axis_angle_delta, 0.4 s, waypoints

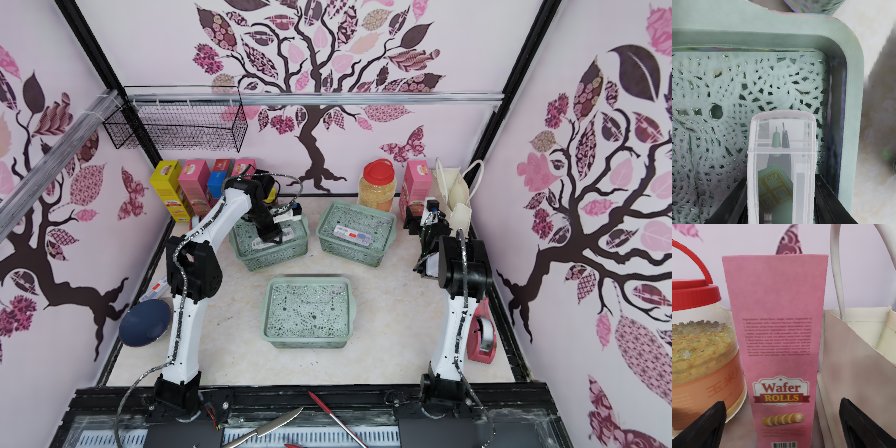R 566 -361 125, 100 3 1, 3 -100 0, 83. L 465 126 113, 9 -24 -97, -93 -36 0, 42. Camera -128 -59 891, 64 -1 -77, -1 -100 0

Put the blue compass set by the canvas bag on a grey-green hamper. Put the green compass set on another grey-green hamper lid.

right position: 0.8 0.0 -0.4; rotation: 0.19 0.84 -0.51 0.4; gripper: 8.4
left position: 0.1 0.0 0.0; rotation: -0.20 -0.77 0.60 0.5; gripper: 5.6
